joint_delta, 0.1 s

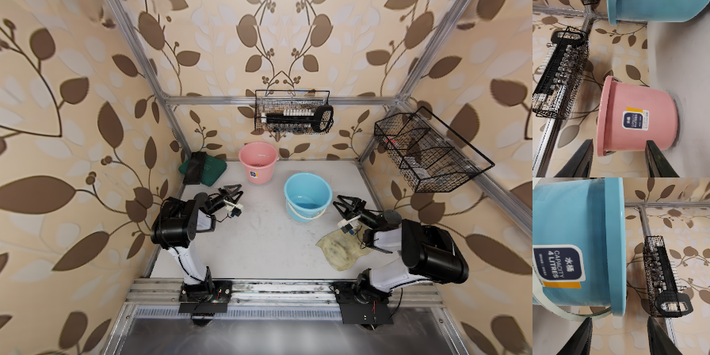R joints -19 94 18 86 -71 -79, 316 -249 179, 61 79 5, -1 -6 100, 47. L joints 4 110 32 78 56 84, 395 197 148, 62 -79 1, -8 -7 -99, 46. Camera -55 64 798, 63 1 -78, 1 -100 0

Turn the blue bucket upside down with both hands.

R500500500500500500499 L449527558510531469499
